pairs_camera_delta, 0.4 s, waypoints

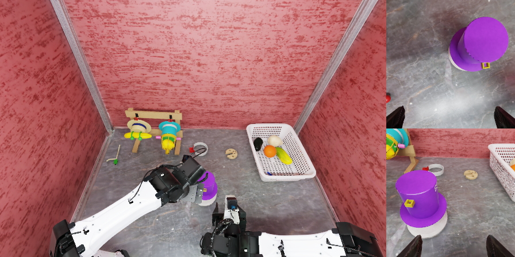R 125 292 726, 1 -45 89, 100 -3 -2, 63. L -29 227 720, 13 30 95, 98 13 -17, 91. Camera 888, 2 -69 -72

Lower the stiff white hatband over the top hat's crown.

R: position x=-13 y=-68 z=+35 rotation rx=-1.2 ry=-9.9 rz=-8.3 grip=+27 | L: position x=-25 y=+11 z=-24 rotation rx=+5.4 ry=+5.3 rz=+2.0 grip=+1
